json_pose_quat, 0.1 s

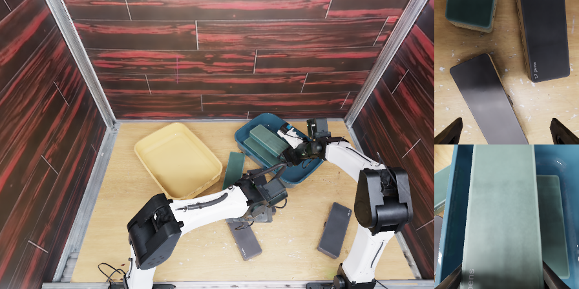R 472 -201 103, 48 41 -78, 64 -76 -1, 68. L 227 -33 101, 32 -6 -95, -3 -100 5, 91. Camera -123 70 896, 63 0 -78, -1 -100 0
{"right": {"position": [0.472, -0.201, 0.103], "rotation": [0.118, -0.886, -0.322, -0.311], "gripper": 0.068}, "left": {"position": [0.227, -0.033, 0.101], "rotation": [0.026, 0.987, -0.012, 0.160], "gripper": 0.091}}

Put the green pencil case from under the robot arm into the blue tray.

{"right": {"position": [0.474, -0.200, 0.107], "rotation": [0.116, -0.884, -0.324, -0.317], "gripper": 0.056}, "left": {"position": [0.217, -0.018, 0.088], "rotation": [-0.016, 0.984, 0.087, 0.153], "gripper": 0.092}}
